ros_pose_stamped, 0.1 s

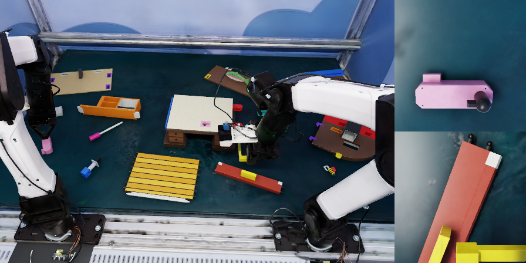R 181 -157 69, -1 26 -97, 100 2 0, 10. L 261 426 77, -12 24 -96, 89 45 0, 68. Camera -296 -34 686, 67 3 -74, 4 -100 0
right_pose: {position: {x: 0.1806, y: -0.1569, z: 0.0686}, orientation: {x: -0.695, y: -0.707, z: -0.091, w: 0.095}}
right_gripper: {position: 0.0105}
left_pose: {position: {x: 0.2606, y: 0.4259, z: 0.0775}, orientation: {x: -0.518, y: -0.845, z: -0.070, w: 0.114}}
left_gripper: {position: 0.0676}

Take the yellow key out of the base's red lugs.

right_pose: {position: {x: 0.1959, y: -0.1706, z: 0.0910}, orientation: {x: -0.755, y: -0.643, z: -0.094, w: 0.088}}
right_gripper: {position: 0.0000}
left_pose: {position: {x: 0.2604, y: 0.4259, z: 0.0775}, orientation: {x: -0.518, y: -0.845, z: -0.070, w: 0.114}}
left_gripper: {position: 0.0678}
